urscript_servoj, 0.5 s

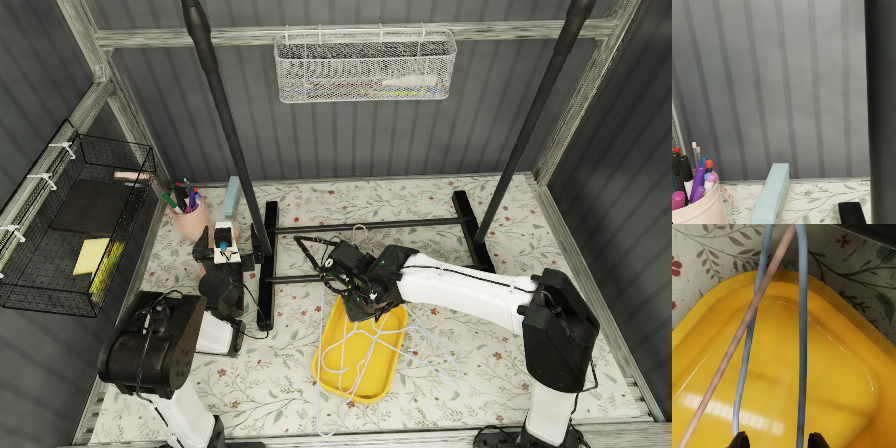R joints 53 106 84 -53 13 34, 268 -2 107, 31 7 -95, 30 -95 3, 25. L joints -8 99 24 84 -14 9, 419 287 196, 98 10 15, 12 -99 -12, 92. Camera -133 51 871, 64 0 -77, -3 -100 -3
servoj([0.9297, 1.8535, 1.4640, -0.9277, 0.2250, 0.5942]) # right
rq_move(186) # right
servoj([-0.1401, 1.7249, 0.4142, 1.4655, -0.2373, 0.1500]) # left
rq_move(0) # left

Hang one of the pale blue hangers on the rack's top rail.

servoj([0.9143, 1.8916, 1.4139, -0.8452, 0.2511, 0.5811]) # right
rq_move(187) # right
